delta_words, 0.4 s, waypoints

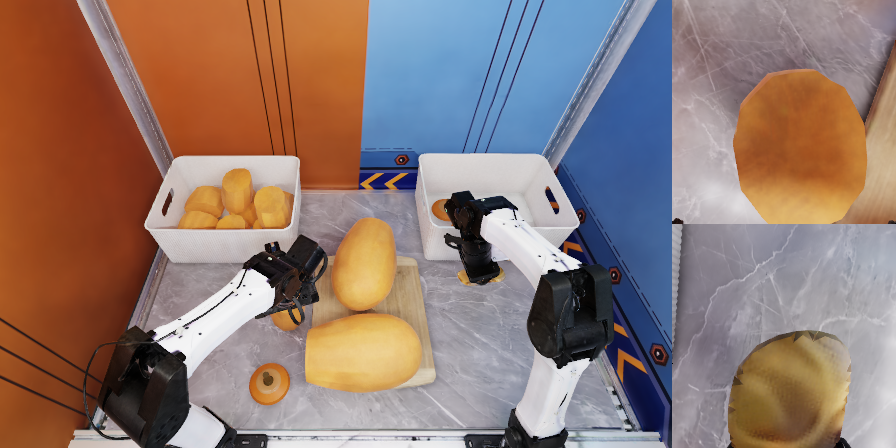R 344 761 490, 34 94 7, 11 3 -99, 43. L -123 751 420, -14 91 39, 95 1 32, 93. Camera 873, 0 76 65, 100 1 0

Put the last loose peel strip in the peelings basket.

R right 73 up 133 away 81 tipaway 10 ccw 25 tipright 8 close 43 L right 5 down 17 away 6 ccw 2 open 1
